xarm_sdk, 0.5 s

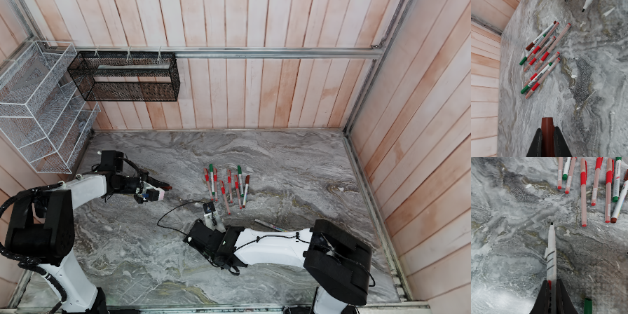R 227 -15 68, 61 11 -79, 28 -96 8, 9. L 387 167 99, 27 -81 -51, -69 21 -69, 12. Camera -129 -61 878, 64 -1 -77, -2 -100 0
right.set_servo_cartesian([227.3, -14.5, 67.9, 174.0, -37.8, 20.1])
right.set_gripper_position(77)
left.set_servo_cartesian([387.2, 167.5, 98.7, -126.5, -30.2, -141.3])
left.set_gripper_position(106)

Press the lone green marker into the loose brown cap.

right.set_servo_cartesian([256.4, -55.1, 96.9, 179.2, -43.7, 41.6])
right.set_gripper_position(0)
left.set_servo_cartesian([375.3, 129.8, 94.5, -126.3, -30.6, -142.5])
left.set_gripper_position(0)
